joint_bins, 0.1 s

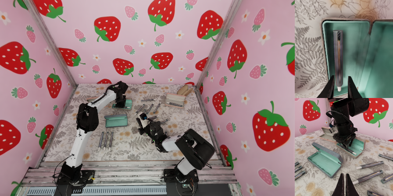R joints 41 88 21 57 0 -1, 304 -46 135, 75 63 -17, 64 -76 0, 5. L joints -26 142 128 -60 -6 -109, 495 87 40, 28 -3 -96, 96 -9 28, 23. Camera -148 -78 893, 65 -3 -76, -2 -100 3

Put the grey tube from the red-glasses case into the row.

128 128 128 128 128 128 11 129 130 130 127 129 128 60
